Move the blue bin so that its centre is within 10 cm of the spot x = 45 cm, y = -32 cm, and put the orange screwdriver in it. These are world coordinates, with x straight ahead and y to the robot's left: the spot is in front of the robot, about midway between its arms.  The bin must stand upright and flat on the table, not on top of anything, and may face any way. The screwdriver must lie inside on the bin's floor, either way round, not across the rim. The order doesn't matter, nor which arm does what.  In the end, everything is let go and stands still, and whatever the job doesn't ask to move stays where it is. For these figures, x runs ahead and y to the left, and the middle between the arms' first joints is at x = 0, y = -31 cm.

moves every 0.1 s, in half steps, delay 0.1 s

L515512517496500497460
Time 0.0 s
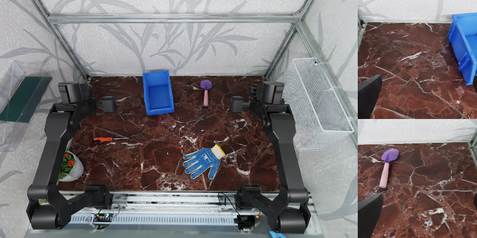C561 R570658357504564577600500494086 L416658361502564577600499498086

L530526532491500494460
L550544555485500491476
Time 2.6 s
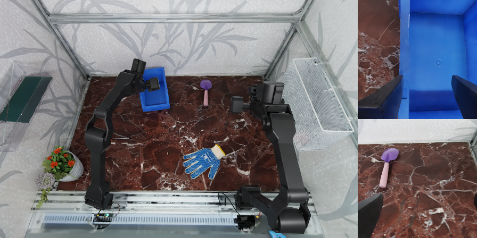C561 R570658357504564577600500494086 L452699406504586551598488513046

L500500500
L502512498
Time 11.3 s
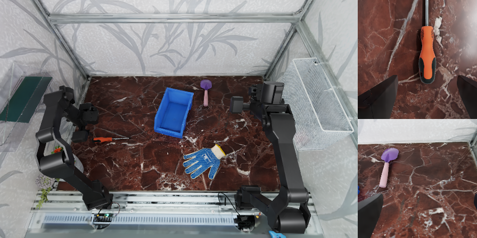C561 R570658357504564577600500494086 L394701347515599500505500400057

L498566491
L498576491
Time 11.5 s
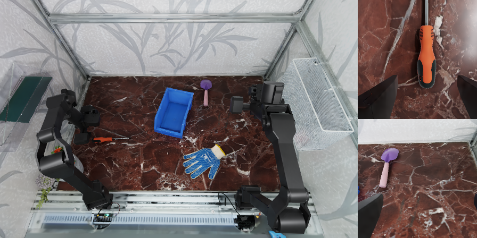C561 R570658357504564577600500494086 L394708346516599501506500400057

L499568494
L499554496
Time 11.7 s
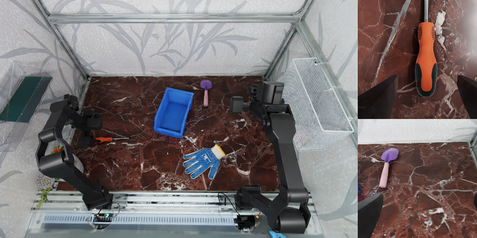C561 R570658357504564577600500494086 L394715346516599501507500400057

L498546498500498502500
L500544498
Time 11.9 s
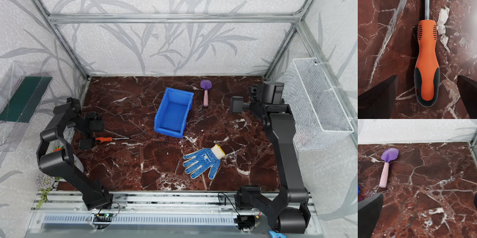C561 R570658357504564577600500494086 L394720345516599501507500400057

L500540500
L500534500
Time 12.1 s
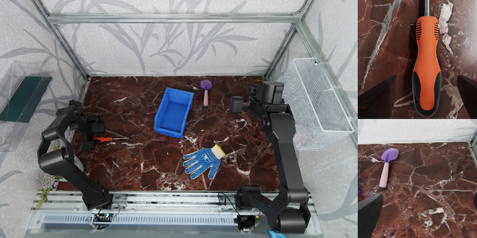C561 R570658357504564577600500494086 L394724345516599501507500400057

L500520500500500500460
L500506498500500500460
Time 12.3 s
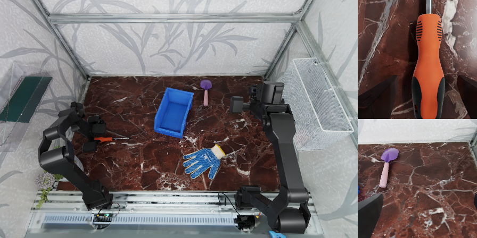C561 R570658357504564577600500494086 L393726345516599501507500400041

L500500498500500500460
L500500500500500500474
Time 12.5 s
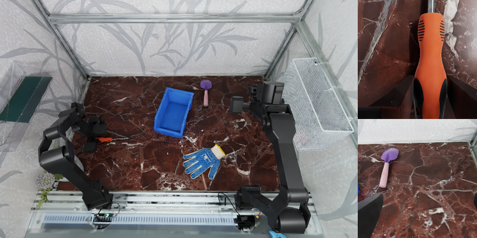C561 R570658357504564577600500494086 L394726345516599501507500400027

L500500500500500500474
L500500502500500500474
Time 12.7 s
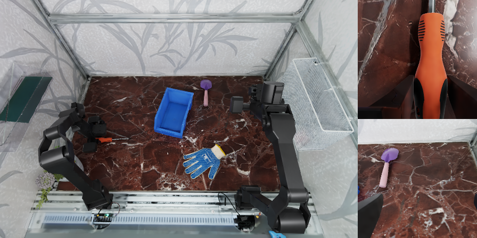C561 R570658357504564577600500494086 L394726345516599501507500400026

L500500500
hold
hold
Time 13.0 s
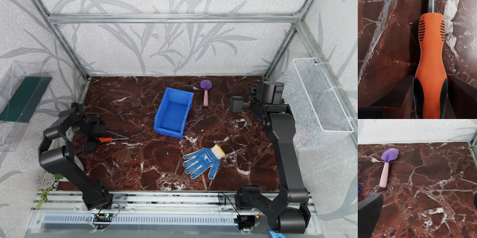C561 R570658357504564577600500494086 L394726345516599500507499400026

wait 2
L504474501
L508448502
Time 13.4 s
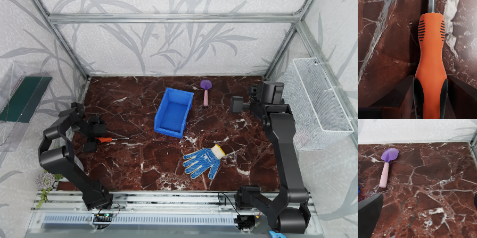C561 R570658357504564577600500494086 L394725346515599501507500400026

L520422504502498500490
L529410506
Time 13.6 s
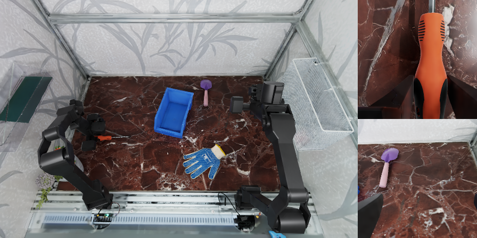C561 R570658357504564577600500494086 L395718346516599501507499400026

L555408513502492500490
L573412514500488502490
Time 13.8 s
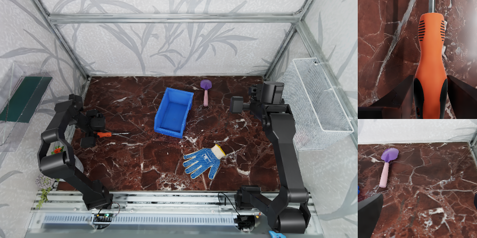C561 R570658357504564577600500494086 L400708347515599502509500400026

L592420518502484502490
L600426522504484503490
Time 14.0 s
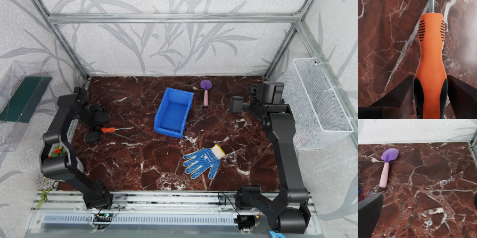C561 R570658357504564577600500494086 L409700349514599503514501401026

L609438524504480501490
L615446525504478501490
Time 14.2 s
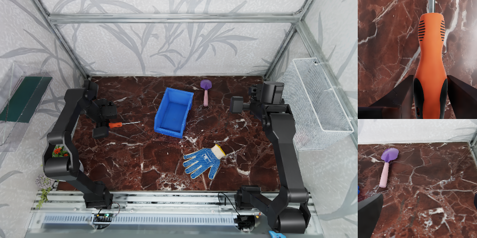C561 R570658357504564577600500494086 L417694351513599505519502402026

L619466528502474498490
L621478528505470497490
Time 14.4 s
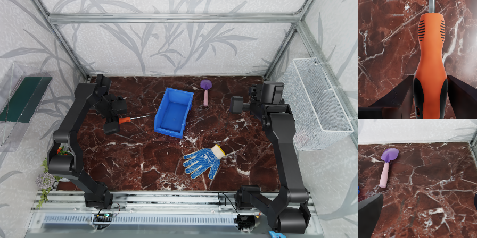C561 R570658357504564577600500494086 L429690353512599507527504404026

L623492528505468495490
L624498531505466493490
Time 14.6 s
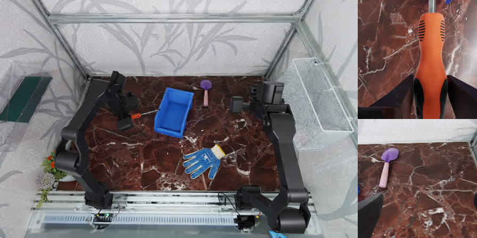C561 R570658357504564577600500494086 L444688357512599511539505408026

L622502530504462491490
L622504530504462491490
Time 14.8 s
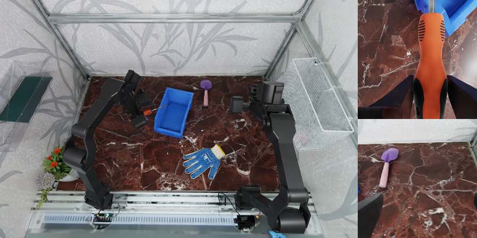C561 R570658357504564577600500494086 L457688360513598514551506414026

L620506530504460489490
L621508528503458486490
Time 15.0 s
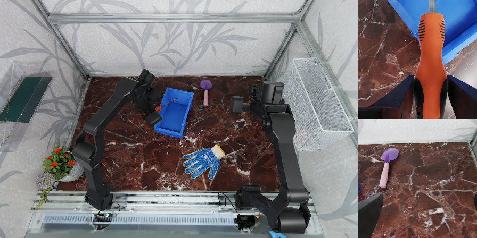C561 R570658357504564577600500494086 L469689363514597518562506422026

L595506523502466488490
L568506517502476492490
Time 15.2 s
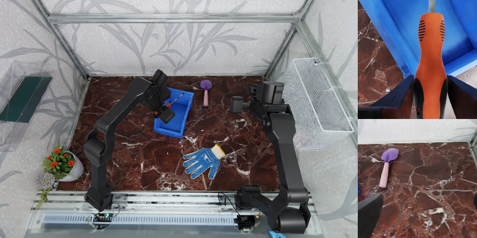C561 R570658357504564577600500494086 L480690365515597520573503431026

L533500511503488496490
L512502502
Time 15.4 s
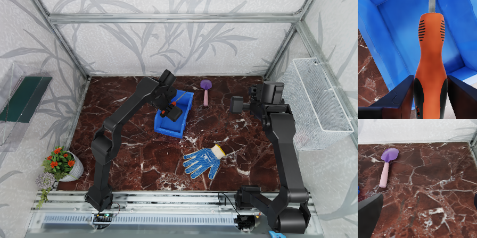C561 R570658357504564577600500494086 L484691366516596522576503435026

hold
hold
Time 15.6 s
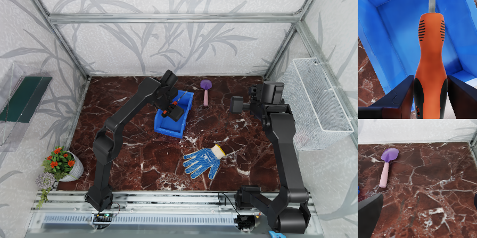C561 R570658357504564577600500494086 L484691366515596522576503435026

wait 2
L498520502495500503490
L500536502493500505490
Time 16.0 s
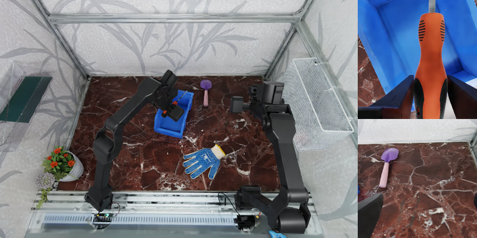C561 R570658357504564577600500494086 L484691366515596522576503435026

L497554504489500506490
L497562504488500508490
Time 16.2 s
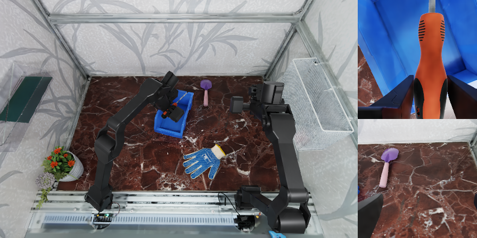C561 R570658357504564577600500494086 L484696367513597519576503435026

L497560504488500510490
L500554502488500510490
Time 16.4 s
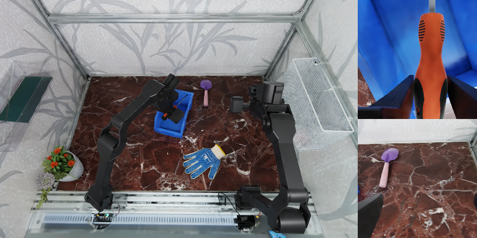C561 R570658357504564577600500494086 L484703367510599514576502435026

L500548500488500508490
L500546500488500508490
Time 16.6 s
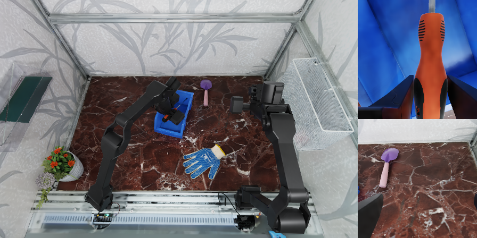C561 R570658357504564577600500494086 L484708367507599510576501435026

L500546500488502510490
L498546500486500509490
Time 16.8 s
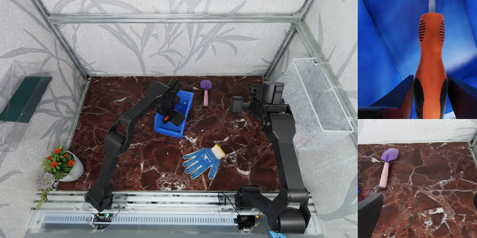C561 R570658357504564577600500494086 L484711367504600507576501435026

L500536500489500506490
L500528500493500505490
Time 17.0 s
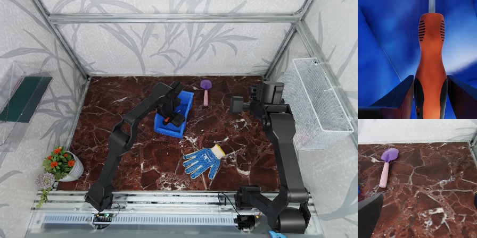C561 R570658357504564577600500494086 L483717367500600501576501435026

L500514500
L500504500
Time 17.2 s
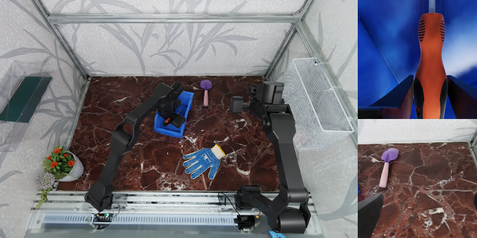C561 R570658357504564577600500494086 L483718367500600500576500435026

hold
hold
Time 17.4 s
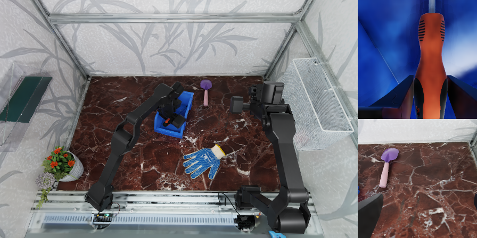C561 R570658357504564577600500494086 L483718367499600500576500435026

hold
L500500500500500500517
L500500502500500500517
L500500500500500500517
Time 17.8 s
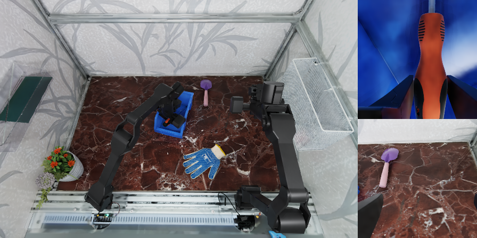C561 R570658357504564577600500494086 L484718367500600500576500435044

hold
hold
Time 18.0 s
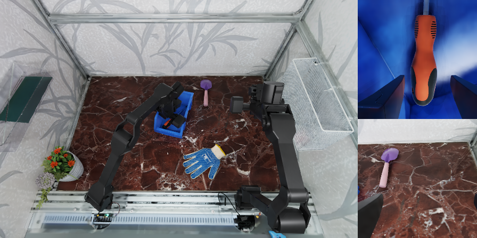C561 R570658357504564577600500494086 L483718367500600500576500435044

hold
L500476500505500497500
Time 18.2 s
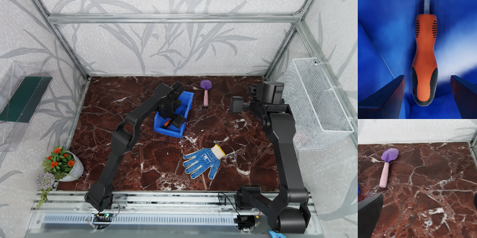C561 R570658357504564577600500494086 L483718367500600500576500435044

L500454500512500492500
L500432500516500489500
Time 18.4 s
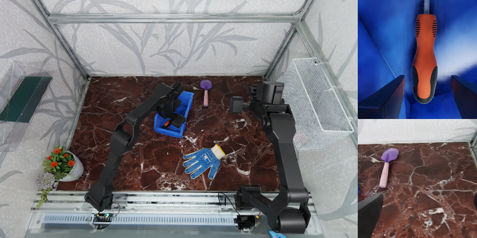C561 R570658357504564577600500494086 L483714367502600503576501435044

L500420502519500485500
L496416497519500485500
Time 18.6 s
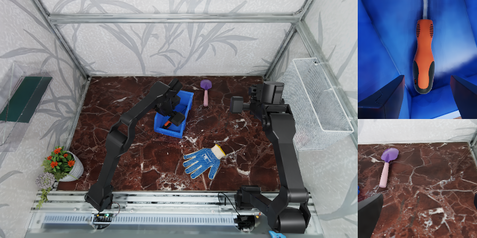C561 R570658357504564577600500494086 L484706367507599510576501435044

L495418493519500487500
L479426471512500492500
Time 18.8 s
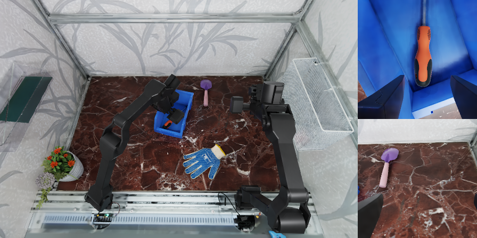C561 R570658357504564577600500494086 L483700367510598515576502435044

L465430452505500495500
L465450452
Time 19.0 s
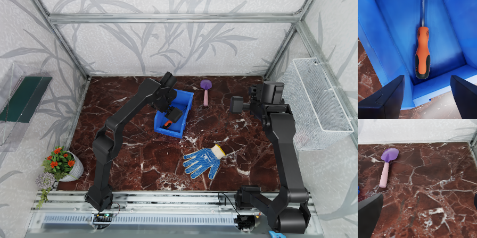C561 R570658357504564577600500494086 L480691362513597519576502435044

L471466460
L484484478
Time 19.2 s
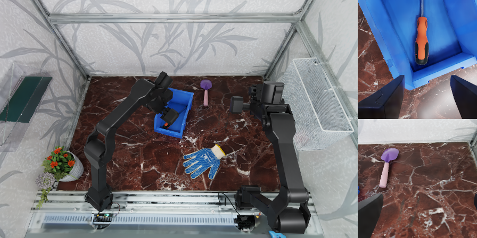C561 R570658357504564577600500494086 L477687358514597519576502435044

L496494491
hold
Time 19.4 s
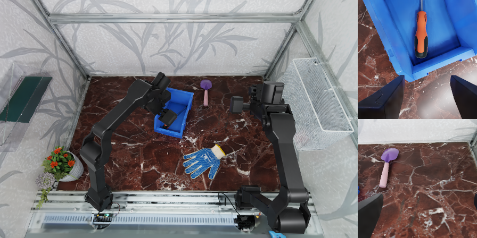C561 R570658357504564577600500494086 L476686357514597519576502435044

hold
hold
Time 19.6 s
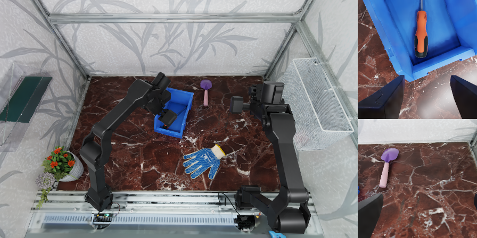C561 R570658357504564577600500494086 L476686357513597519576502435044

hold
hold
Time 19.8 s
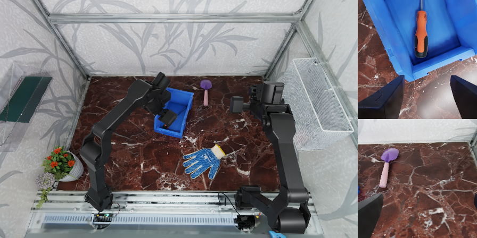C561 R570658357504564577600500494086 L476686357513597519576502435044

hold
hold
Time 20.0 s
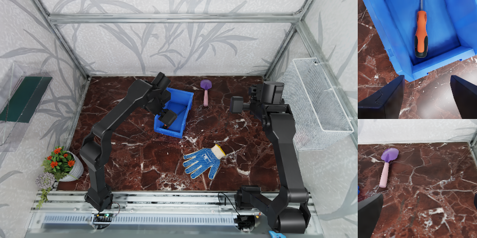C561 R570658357504564577600500494086 L476686357513597519576502435044

hold
hold
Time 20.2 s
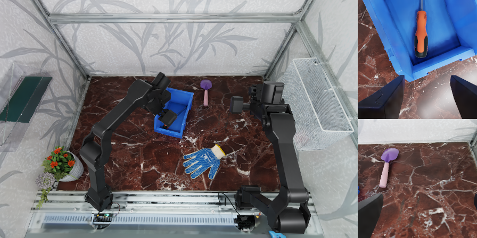C561 R570658357504564577600500494086 L476686357513597519576502435044

hold
hold
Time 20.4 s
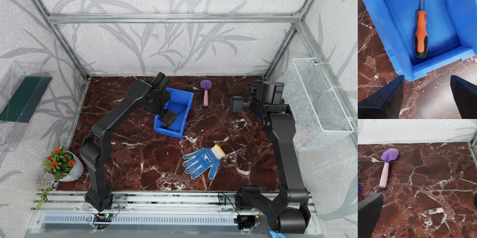C561 R570658357504564577600500494086 L476686357513597519576502435044

hold
hold
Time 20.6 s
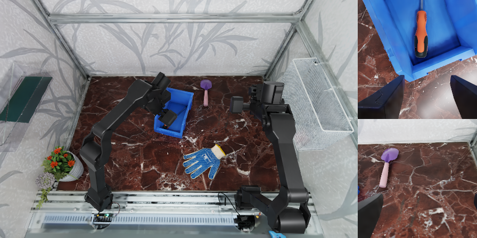C561 R570658357504564577600500494086 L476686357513597519576502435044

done
